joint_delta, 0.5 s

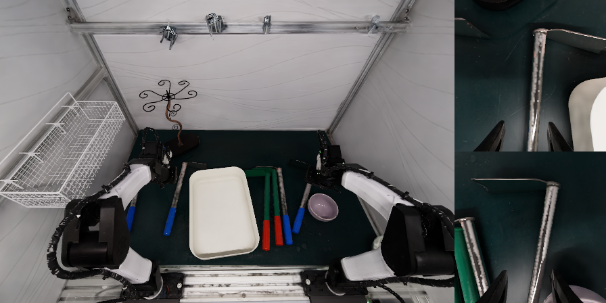R joints 0 88 56 -32 2 20, 359 -313 102, 44 -4 -90, -33 -94 -12, 45. L joints 1 93 62 -34 5 1, 378 298 104, 42 -7 -90, -4 -100 6, 44. Camera -58 61 794, 64 -1 -77, -2 -100 0

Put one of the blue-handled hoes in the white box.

R470611646288466552499 L504635674268547542501
